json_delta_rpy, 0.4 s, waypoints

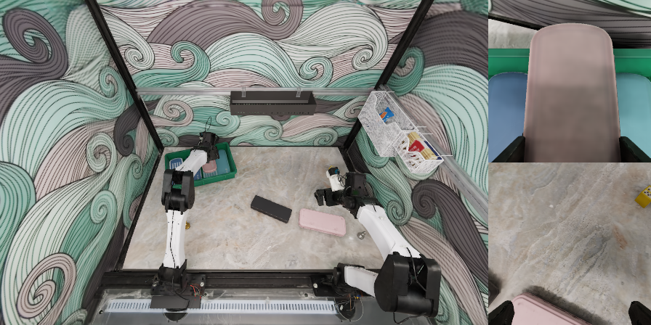R 330 -306 147, 65 13 -75, 18 -98 -1, 94. L 604 266 92, 64 21 -74, 30 -95 -2, 74. Camera -128 50 895, 65 1 -76, 1 -100 -1

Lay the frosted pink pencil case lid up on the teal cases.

{"right": {"position": {"x": 0.0, "y": 0.1, "z": -0.1}}, "left": {"position": {"x": -8.1, "y": -2.7, "z": -6.8}, "rotation": {"roll": -0.4, "pitch": -1.3, "yaw": -0.9}, "grip": 0.36}}
